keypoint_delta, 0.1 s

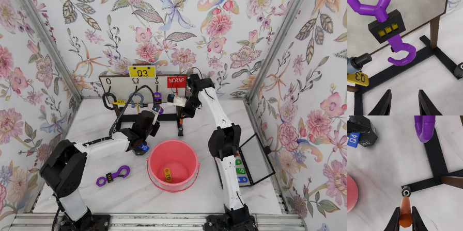R 48 709 592, -42 90 8, 24 3 97, 17. L -101 713 565, 17 50 85, 89 29 -35, 40. Camera 880, 1 77 64, 100 -1 0

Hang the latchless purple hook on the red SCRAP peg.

R500500500504501516496500484 L521497506486450537466465510
